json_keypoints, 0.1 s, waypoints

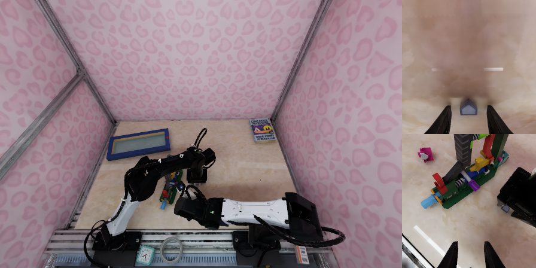R 140 -9 128, 55 39 -74, 64 -77 7, 31. L 268 -45 15, -8 0 -100, -1 -100 0, 43. Camera -114 -80 884, 64 1 -77, 0 -100 -2
{"right": {"points": [74.0, -55.2, 216.5, 123.9, 11.0, 126.0, 156.6, -28.6, 129.7]}, "left": {"points": [277.3, -44.8, 134.7, 267.5, -76.5, 15.1, 267.9, -13.0, 15.1]}}

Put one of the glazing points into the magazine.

{"right": {"points": [74.1, -54.7, 217.4, 123.2, 11.5, 126.3, 156.4, -28.9, 130.0]}, "left": {"points": [278.5, -44.7, 134.2, 267.5, -54.7, 14.7, 267.6, -34.7, 14.7]}}
